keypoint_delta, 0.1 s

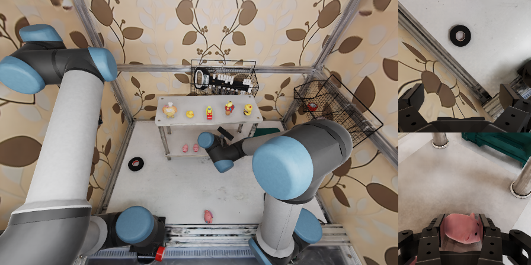R 175 792 574, 50 75 43, 65 0 -76, 37. L -401 441 454, 0 100 -1, 73 -1 -68, 85. Camera 880, 1 76 65, 100 -1 0

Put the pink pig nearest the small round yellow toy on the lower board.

R500500500519500477481500522
